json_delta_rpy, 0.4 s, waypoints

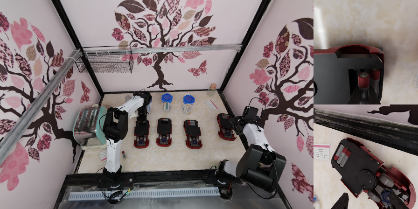R 271 -457 131, 50 -28 -82, -85 -33 -40, 55. L 368 166 80, 0 13 -99, 100 -1 0, 13. Camera -150 49 860, 65 0 -76, -3 -100 -3

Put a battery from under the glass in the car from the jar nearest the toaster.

{"right": {"position": {"x": 0.0, "y": 0.1, "z": 0.0}, "grip": 0.60}, "left": {"position": {"x": 2.0, "y": -2.0, "z": -5.7}, "rotation": {"roll": -0.5, "pitch": -0.3, "yaw": 0.0}, "grip": 0.31}}
